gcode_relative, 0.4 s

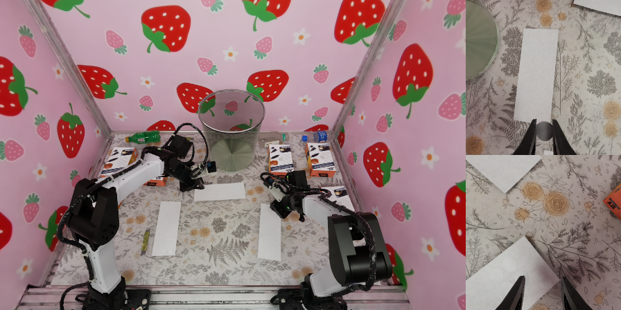R 322 -230 45, 40 29 -87, 68 -73 7, 41. L 370 62 114, 11 -48 -87, -99 -15 -4, 18. Camera -116 -57 885, 63 0 -77, -1 -100 0

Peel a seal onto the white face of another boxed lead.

T1 G91 G1 X-0.7 Y0.0 Z-0.4 A0.1 B0.5 C0.0 S41.7
T2 G91 G1 X69.8 Y91.7 Z9.3 A-0.8 B-1.5 C6.9 S13.5
